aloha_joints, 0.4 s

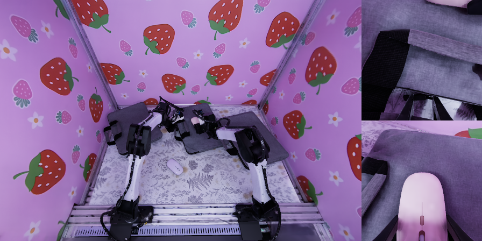R joints 25 127 80 9 -1 0, 526 -61 46, 71 34 -62, 43 -90 0, 58. L joints -14 142 115 -43 27 42, 515 97 23, 19 -51 -84, -88 -46 9, 24. Camera -123 63 879, 64 0 -77, -1 -100 -1
[-0.250, 2.470, 2.002, -0.747, 0.475, 0.731, 0.25, 0.435, 2.222, 1.395, 0.162, -0.010, -0.008, 0.62]

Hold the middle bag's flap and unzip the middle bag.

[-0.235, 2.489, 2.022, -0.713, 0.416, 0.737, 0.26, 0.442, 2.235, 1.390, 0.141, -0.004, -0.004, 0.55]
